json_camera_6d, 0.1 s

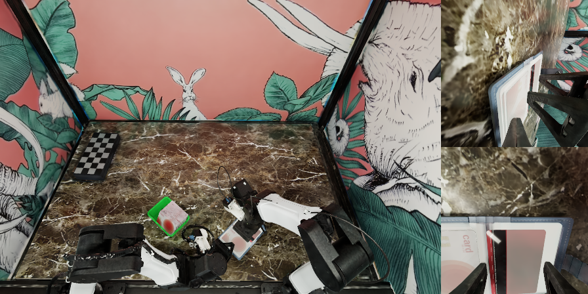R 96 287 879, -5 55 84, 68 -59 43, 60. L 35 334 837, 59 -15 79, 35 -83 -43, 0. Camera 881, 1 -63 -77
{"right": {"position": [0.096, 0.287, 0.879], "rotation": [-0.731, -0.590, 0.344, 0.681, -0.594, 0.429], "gripper": 0.060}, "left": {"position": [0.035, 0.334, 0.837], "rotation": [-0.726, -0.532, 0.437, 0.354, -0.833, -0.425], "gripper": 0.000}}

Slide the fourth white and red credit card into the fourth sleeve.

{"right": {"position": [0.096, 0.287, 0.879], "rotation": [-0.729, -0.594, 0.341, 0.683, -0.593, 0.426], "gripper": 0.060}, "left": {"position": [0.032, 0.340, 0.840], "rotation": [-0.720, -0.538, 0.438, 0.374, -0.833, -0.408], "gripper": 0.000}}
